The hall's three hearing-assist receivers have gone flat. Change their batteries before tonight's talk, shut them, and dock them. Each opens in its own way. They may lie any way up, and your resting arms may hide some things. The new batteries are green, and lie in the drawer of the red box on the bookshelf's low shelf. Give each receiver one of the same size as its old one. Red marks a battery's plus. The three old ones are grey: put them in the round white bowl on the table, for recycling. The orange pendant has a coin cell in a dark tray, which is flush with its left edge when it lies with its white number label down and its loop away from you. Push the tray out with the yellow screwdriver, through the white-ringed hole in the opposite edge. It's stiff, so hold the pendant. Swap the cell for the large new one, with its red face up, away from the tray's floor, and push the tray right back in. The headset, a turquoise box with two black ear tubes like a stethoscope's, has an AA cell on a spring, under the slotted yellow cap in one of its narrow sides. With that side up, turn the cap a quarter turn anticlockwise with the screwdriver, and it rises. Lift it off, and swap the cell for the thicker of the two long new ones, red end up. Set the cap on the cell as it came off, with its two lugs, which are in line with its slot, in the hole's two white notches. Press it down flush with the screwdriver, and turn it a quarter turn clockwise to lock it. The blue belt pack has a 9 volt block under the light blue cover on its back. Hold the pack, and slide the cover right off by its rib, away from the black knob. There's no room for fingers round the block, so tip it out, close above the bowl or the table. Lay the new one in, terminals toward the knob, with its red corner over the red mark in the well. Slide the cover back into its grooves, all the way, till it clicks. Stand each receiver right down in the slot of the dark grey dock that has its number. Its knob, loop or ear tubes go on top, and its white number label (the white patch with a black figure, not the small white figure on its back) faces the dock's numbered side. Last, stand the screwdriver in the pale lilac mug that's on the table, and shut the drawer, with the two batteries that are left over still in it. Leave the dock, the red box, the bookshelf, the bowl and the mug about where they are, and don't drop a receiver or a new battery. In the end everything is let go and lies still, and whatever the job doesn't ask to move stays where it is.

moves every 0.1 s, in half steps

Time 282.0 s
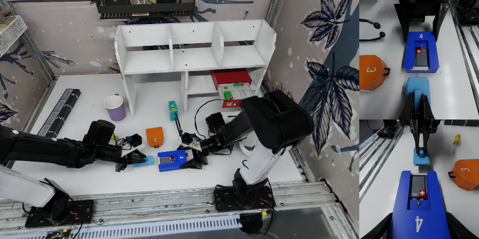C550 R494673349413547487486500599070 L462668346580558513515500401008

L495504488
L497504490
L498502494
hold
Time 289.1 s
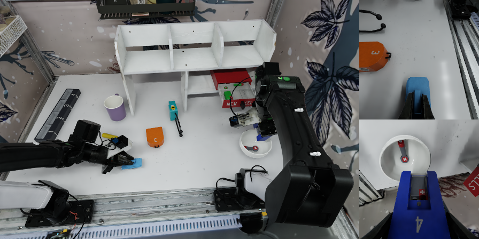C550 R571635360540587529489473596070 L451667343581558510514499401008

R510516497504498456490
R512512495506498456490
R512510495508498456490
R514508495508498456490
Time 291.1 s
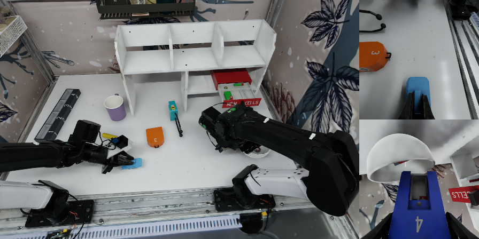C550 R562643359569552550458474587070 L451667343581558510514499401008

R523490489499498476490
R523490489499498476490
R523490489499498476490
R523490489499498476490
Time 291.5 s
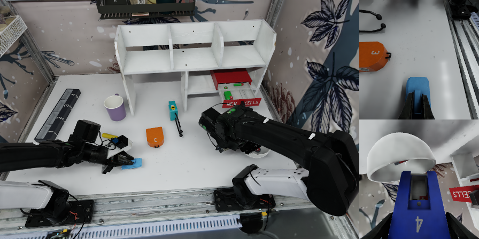C550 R563644358570551550458474587070 L451667343581558510514499401008

R521488491499498478490
R516488497499498482490
R510490501501498488490
R506494500500498494490
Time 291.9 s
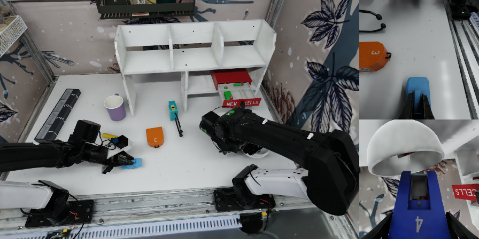C550 R565642358573546550455477587070 L451667343581558510514499401008

R502496500
hold
hold
hold
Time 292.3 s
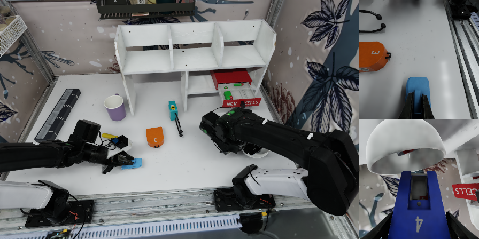C550 R565642358574545550455478586070 L451667343581558510514499401008

R506482500495504512490
R512464503493506524490
R512450505490508536490
R504446508488504541490
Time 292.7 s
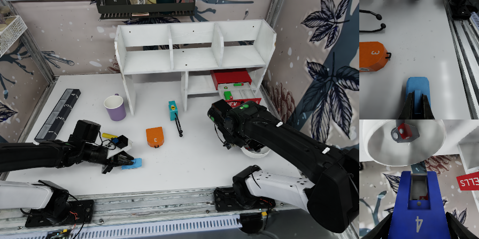C550 R568637357573549547461475588070 L451667343581558510514499401008

R489464509482496543490
R477480509479492549490
R464496508479490555490
R454504507481490561490
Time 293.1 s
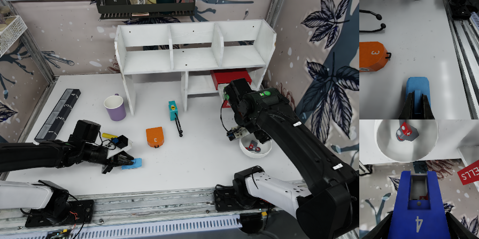C550 R570630357564565540468475591070 L451667343581558510514499401008

R445508509482488565490
R441510511486488567490
R437506513488488569490
R433502514490488570490
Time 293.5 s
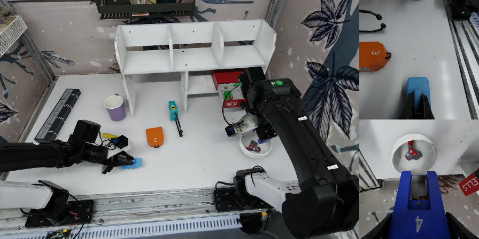C550 R567631355544585530476478595070 L451667343581558510514499401008

R431498518492488570490
R431498518494490572490
R429496518496490572490
R427494518496490572490
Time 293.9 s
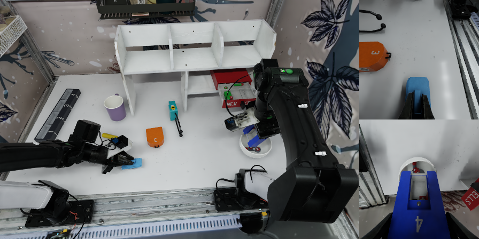C550 R562633354520596521482483597070 L451667343581558510514499401008

R415500517498488572490
R405506517498490572490
R391518514496490570490
R383526512496492570490
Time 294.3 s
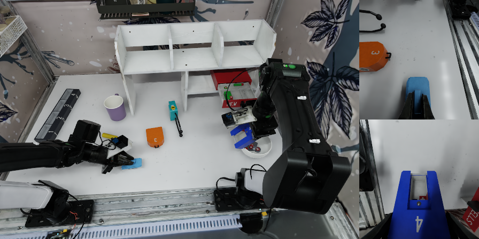C550 R554636354496599514484485598070 L451667343581558510514499401008

R397526510497494560490
R393528510497498560490
R391528516497500560490
R397524516497502558490
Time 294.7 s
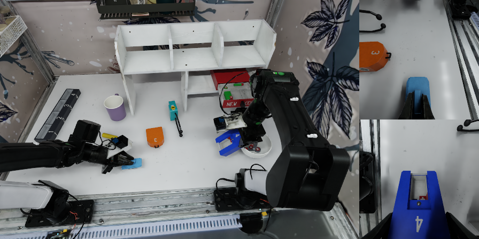C550 R543643351478597506482490598070 L451667343581558510514499401008

R393524516497504560490
R389524518497504562490
R393520516497504558490
R391518516495506562490
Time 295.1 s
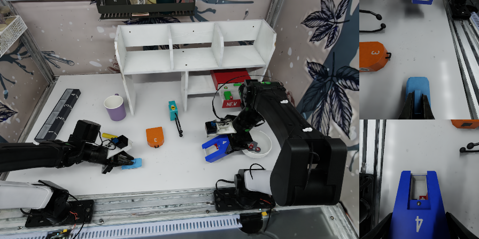C550 R533650350463593500483493598070 L451667343581558510514499401008

R387516518493506564490
R393512516493506562490
R389510514493506564490
R385508516492506568490
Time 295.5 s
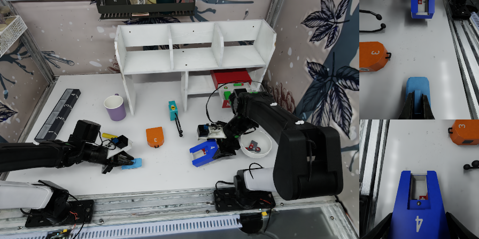C550 R522658349449586494484497599070 L451667343581558510514499401008

R391504514493504564490
R389502514490504568490
R385500516490506570490
R393494512490504566490
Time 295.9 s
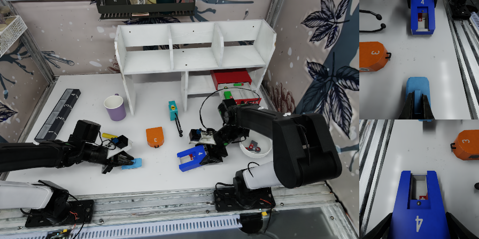C550 R511666347435576489485501599070 L451667343581558510514499401008

R395490512490504566490
R403484515491504564490
R417482512491502558490
R429484510491500550490
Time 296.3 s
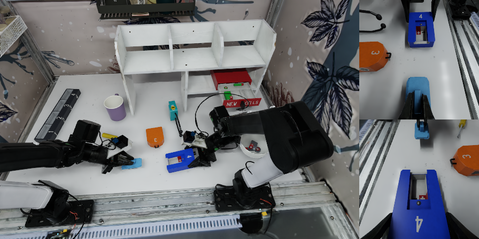C550 R502670347424564488486503599070 L451667343581558510514499401008

R439484509494500544490
R450482503494498540490
R462484502494498534490
R472486500494498528490
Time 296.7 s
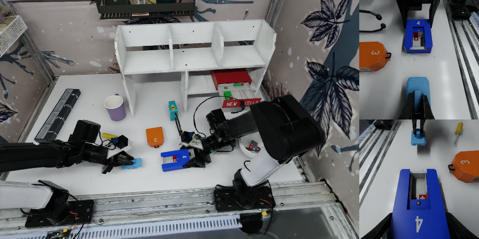C550 R497672349418557488487503599070 L451667343581558510514499401008

R476490497495496524490
R478486495495496522490
R480490493493496520490
R482494491493496520490
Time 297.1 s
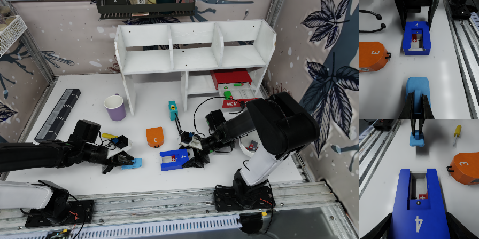C550 R496673350417554488487501599070 L451667343581558510514499401008

R485500489493496518490
R487502487491498516490
R491502487491498514490
R493502486491498510490
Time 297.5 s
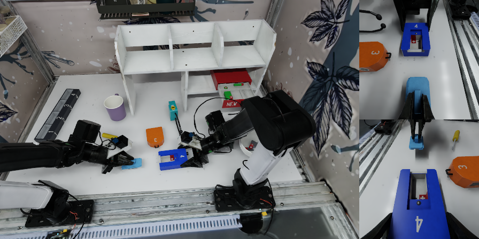C550 R495673350415551488486500599070 L451667343581558510514499401008

R495502486492498508490
R495502486492498508490
R495502486492498508490
R495502486492498508490
R495502486492498508490
R495502486492498508490
R498502492492498508490
R500500496492500508490
R500500496492500508525
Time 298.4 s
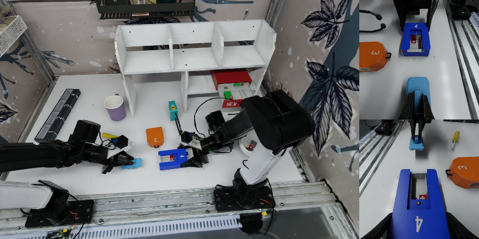C550 R495673350414550488486500599071 L451667343581558510514499401008

R498500496492498506525
R498500496492498506522
R492488498493498512500
R490480501497498516500
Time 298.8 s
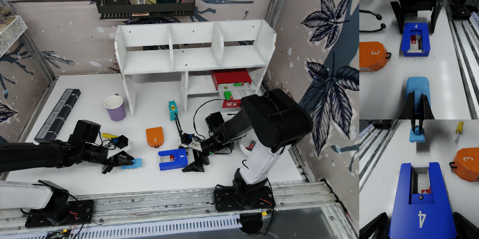C550 R497676349417554487487503599093 L451667343581558510514499401008

R488478501497498518500
R496464502497498516500
R502450502497496516500
R510436503499496514500
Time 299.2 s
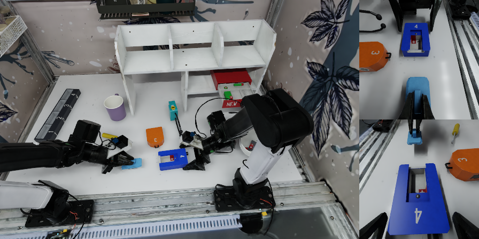C550 R498674351416553488488503599093 L451667343581558510514499401008

R512428497499494514500
R511440491495498512500
R507454488493502510500
R514448499492514508500
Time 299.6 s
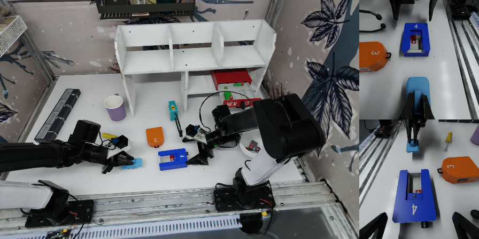C550 R500668353415552490489502599093 L451667343581558510514499401008

R521436517492526506500
R528424530492536504460
R530424534488540501460
R532428534486542497464
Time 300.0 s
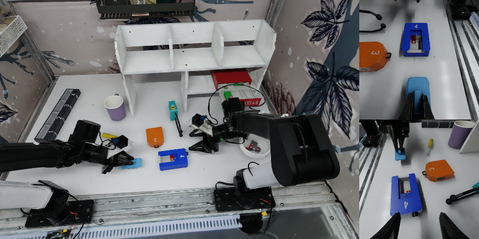C550 R505657358415552507508500600051 L451667343581558510514499401008

R534434534484544497485
R534436534484544497492
R536436536484546497500
R536434538486546497500
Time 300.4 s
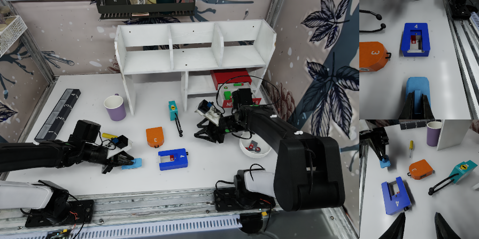C550 R512647364420556523530504595040 L451667343581558510514499401008

R536432538488546497500
R536432538488546497500
R538434540488546497500
R540436542490546497500
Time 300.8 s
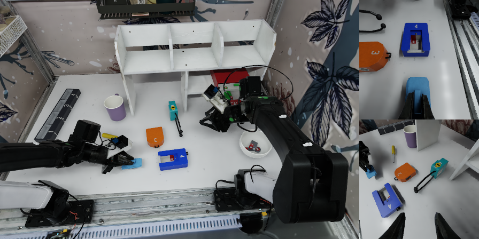C550 R518638371430560538551506586040 L451667343581558510514499401008

R540436542492548498500
R542442544492548496500
R544446546494550496500
R547456551496552496500
